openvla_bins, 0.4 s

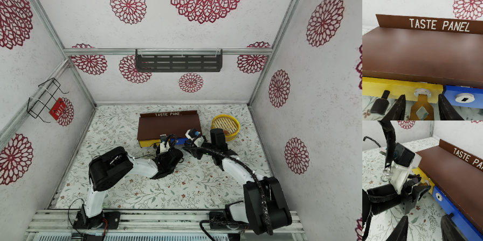R 30 122 842, -80 -7 59, 47 -68 56, 41. L -90 133 950, -15 -54 83, 98 -16 8, 43. Camera 894, -1 -64 -77

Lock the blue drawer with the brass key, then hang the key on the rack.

128 128 128 128 128 128 115 128 133 130 147 122 128 121
